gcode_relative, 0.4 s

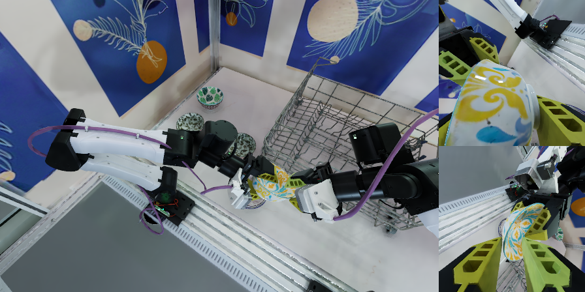R 114 -37 263, -25 69 -68, 51 69 51, 28. L 118 15 227, 16 -93 -34, -50 22 -84, 49. Camera -129 6 708, 49 31 -82, 54 -84 0

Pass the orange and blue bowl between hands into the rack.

T1 G91 G1 X8.9 Y-23.2 Z30.5 A0.1 B2.4 C-2.8 S44.9
T2 G91 G1 X-0.6 Y-0.4 Z-0.1 A-0.2 B0.1 C0.1 S32.3
